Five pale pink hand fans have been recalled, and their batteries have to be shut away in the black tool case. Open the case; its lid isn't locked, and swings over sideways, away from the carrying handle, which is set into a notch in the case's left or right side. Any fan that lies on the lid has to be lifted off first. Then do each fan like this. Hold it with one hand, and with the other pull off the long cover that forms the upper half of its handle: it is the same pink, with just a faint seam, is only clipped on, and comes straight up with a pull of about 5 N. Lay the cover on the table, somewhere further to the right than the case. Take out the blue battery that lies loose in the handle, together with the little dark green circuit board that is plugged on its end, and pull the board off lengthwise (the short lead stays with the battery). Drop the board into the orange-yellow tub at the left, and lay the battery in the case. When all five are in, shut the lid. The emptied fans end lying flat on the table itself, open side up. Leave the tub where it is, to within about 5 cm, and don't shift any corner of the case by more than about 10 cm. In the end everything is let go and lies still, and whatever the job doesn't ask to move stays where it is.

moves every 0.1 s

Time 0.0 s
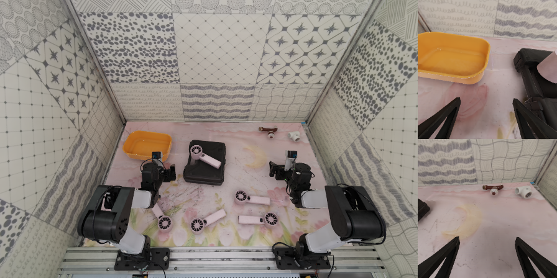C551 R588701376494541591600506503090 L447704375509548587599491494091

R492489500499496499460 L501494492496497499487
R485478500497492498460 L502488484493494498487
R477466502497488497479 L503481477490491497493
R470458504497486496500 L502479474489489496500
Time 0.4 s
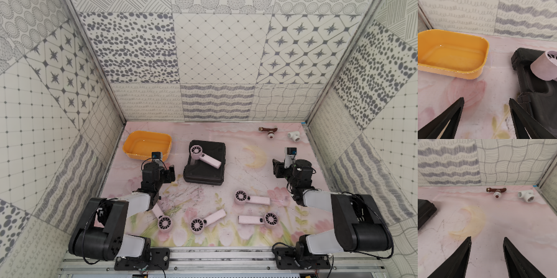C551 R584694377490541591599505509051 L449700370508551585599489498079

R465467500495485495500 L500487471485488496500
R463478496491484495500 L498494467483487497500
R461487494490484495500 L498499463481486497500
R459488495491485495500 L497500462481486498500
